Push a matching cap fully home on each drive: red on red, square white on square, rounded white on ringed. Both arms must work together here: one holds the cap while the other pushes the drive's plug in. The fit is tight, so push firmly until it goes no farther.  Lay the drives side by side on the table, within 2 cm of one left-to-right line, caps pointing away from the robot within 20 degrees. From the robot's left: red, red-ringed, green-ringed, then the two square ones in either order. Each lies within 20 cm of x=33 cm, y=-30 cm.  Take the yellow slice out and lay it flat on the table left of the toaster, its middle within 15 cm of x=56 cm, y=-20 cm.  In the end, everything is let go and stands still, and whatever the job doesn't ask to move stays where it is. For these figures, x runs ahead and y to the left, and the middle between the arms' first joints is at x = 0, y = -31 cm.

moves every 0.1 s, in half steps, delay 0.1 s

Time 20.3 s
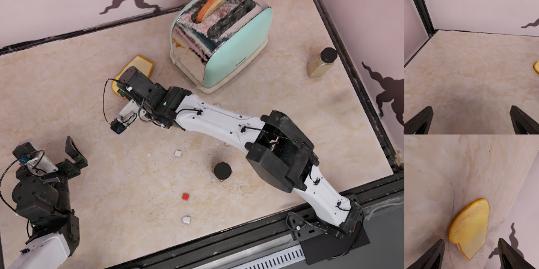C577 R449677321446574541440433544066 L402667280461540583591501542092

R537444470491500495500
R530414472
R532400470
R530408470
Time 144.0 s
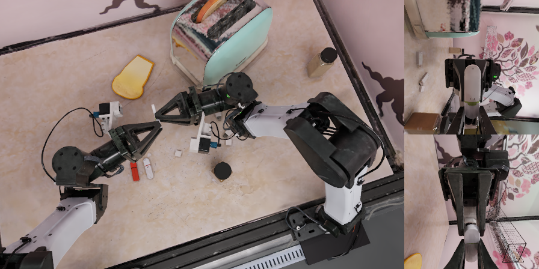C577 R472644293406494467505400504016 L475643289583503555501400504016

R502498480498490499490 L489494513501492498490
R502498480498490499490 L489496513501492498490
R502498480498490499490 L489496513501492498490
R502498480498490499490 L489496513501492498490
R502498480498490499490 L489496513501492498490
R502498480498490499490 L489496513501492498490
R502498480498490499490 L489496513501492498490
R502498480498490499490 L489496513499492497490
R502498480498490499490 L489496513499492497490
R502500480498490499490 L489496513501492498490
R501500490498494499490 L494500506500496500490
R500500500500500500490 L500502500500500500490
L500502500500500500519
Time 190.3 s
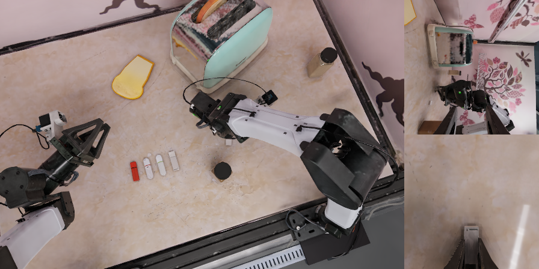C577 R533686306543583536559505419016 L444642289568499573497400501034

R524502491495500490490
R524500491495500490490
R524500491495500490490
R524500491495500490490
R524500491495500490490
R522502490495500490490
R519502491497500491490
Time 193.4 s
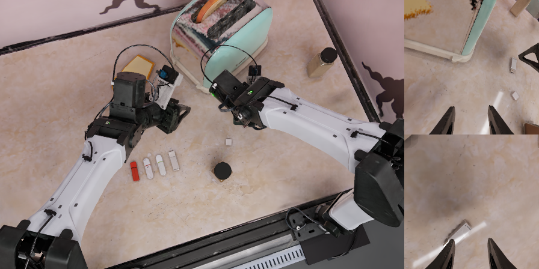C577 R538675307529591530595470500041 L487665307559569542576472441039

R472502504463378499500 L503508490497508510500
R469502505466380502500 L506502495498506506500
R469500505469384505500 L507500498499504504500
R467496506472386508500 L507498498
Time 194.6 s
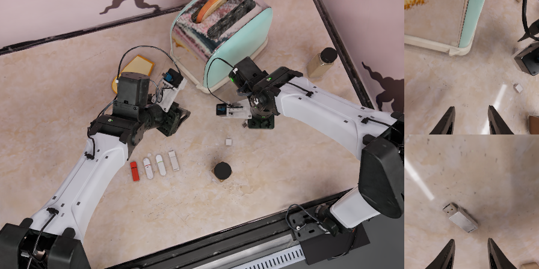C577 R540680306510599509496491600041 L487666305556573538575475438039

R468494502492410520500
R466494502493414521500
R465492504495430522500
R465490504497446522500
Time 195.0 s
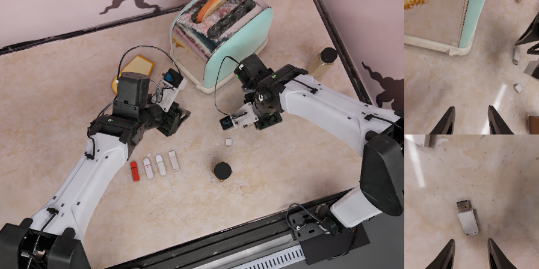C577 R540681306505600505458497591041 L487666305556573538575475438039

R467488504500464521500
R469488505500478519500
R470488503503486518500
R472488504503492518500
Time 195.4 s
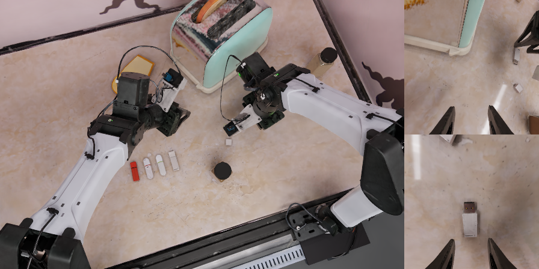C577 R539682306503600504444498583041 L487666305556573538575475438039

R472488504503494518500
R471486506503496518500
R474484504502498515500
R480484504503498511500
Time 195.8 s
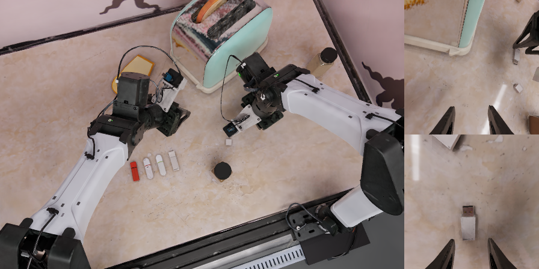C577 R537682306499600504442497581041 L487666305556573538575475438039

R486486504502500507500
R492490504
R497496503
R497496503
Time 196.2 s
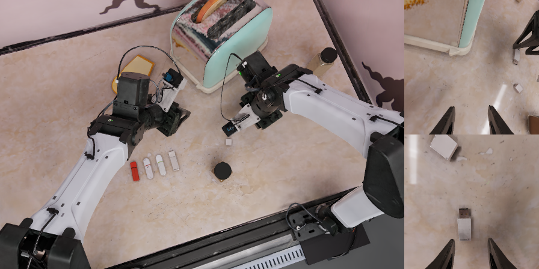C577 R536681306495600504442494581041 L487666305556573538575475438039

R499496504
R499496504
R499496504
hold
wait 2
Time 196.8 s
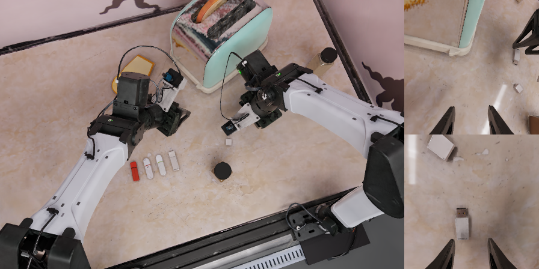C577 R535680307495600505442493581041 L487666305556573539575475438039

hold
R503506497
R502510494499502497500
R502514492497502495500
R503518490497504495500
R506528489494502492500
R506536487490502491500
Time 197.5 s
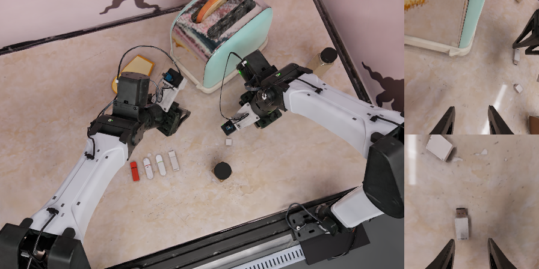C577 R535680307495600505443493582041 L487666305556573539575475438039

R511542487489502488500
R511546485489502488500
R511538487490500491500
R510532488492500491500
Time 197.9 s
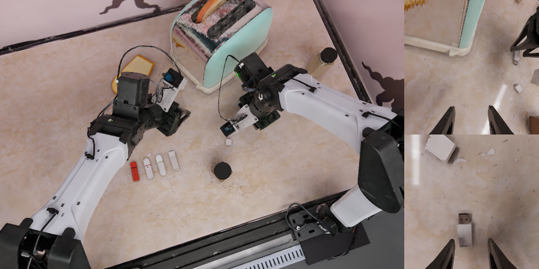C577 R535683306497600502443497582041 L487666305556573539575475438039

R509528490494500492500
R509526490494500494500
R507524490494500494500
R507524490494500494500
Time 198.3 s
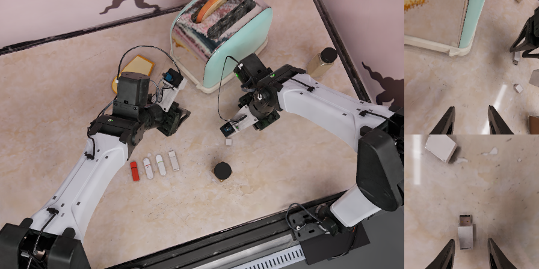C577 R536684306498600501443498582041 L487666305556573539575475438039

R507524490494500494500
R507522492495500494500
R506514494
R504508495
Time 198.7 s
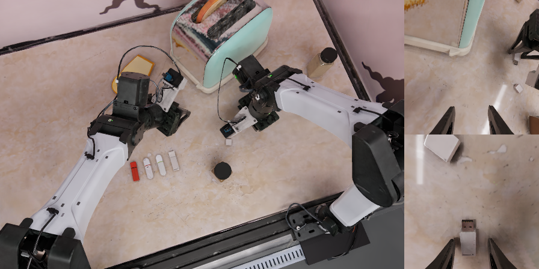C577 R536686305500600499443501582041 L487666305556573539575475438039

R503504497
R503504497
hold
hold
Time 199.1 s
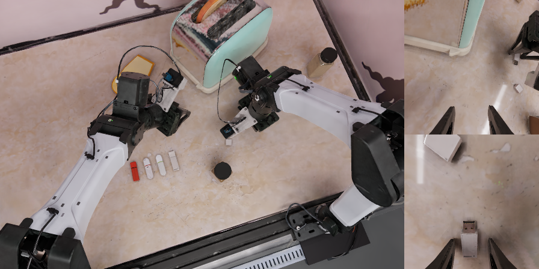C577 R536687305500600499443501582041 L487666305556573539575475438039

hold
hold
hold
R500502500500500500465
R500504500500500500465
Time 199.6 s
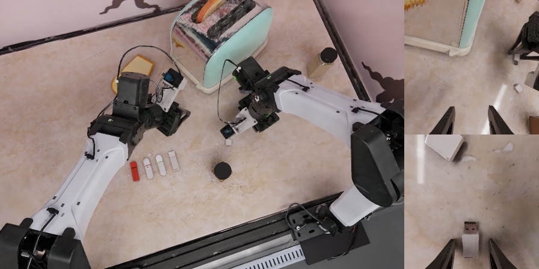C577 R536687305500600499443501582033 L487666305556573539575475438039

R501504498498500499482
R503504497498500499491
R500492500502500501491
R497482501503500503491
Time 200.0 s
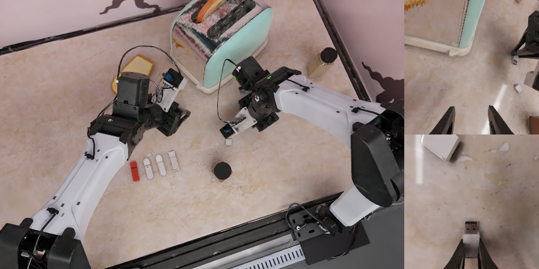C577 R536687305500600500443500582016 L487666305556573539575475438039

R493456508512500508490
R489430515519500514490
R485392529529504534490
R481366540536508553490
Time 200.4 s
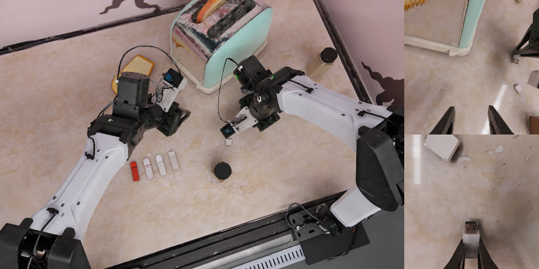C577 R536683306497600503443496582016 L487666305556573539575475438039

R485358548537508575490
R486360557537508589490
R486358558543498595490 L514502496502510507500
R478348556553488598490 L528504492502518513500
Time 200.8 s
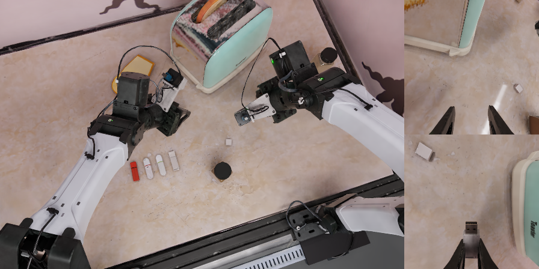C577 R538665312468592522457466584016 L487666305556573539574475438039

R478336550563478593490 L562510477507542530500
R479324546572474585490 L589518465511562545500
R482332536570470570490 L605528447513582559500
R485346527568470557490 L605536432513594567500
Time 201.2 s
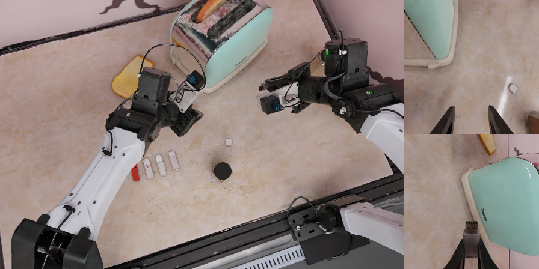C577 R539648319435565540477434572016 L499666304555577532562488423039

R487374515556474541490 L588540427511596566500
R488400505547478530490 L570542423509596566500
R490422499536482520490 L537558430499578556500
R492438498529488513490 L513574437491564550500
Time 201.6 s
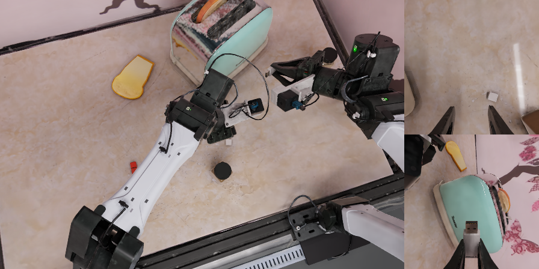C577 R539636322422544544486418556016 L520668296543588517519509402039

R496448499522490509490 L484576451486538539500
R496454499521492507490 L470570468485520529500
R498456499519494506490 L470542476488510519500
R498458499519496506490 L479520485493506510500
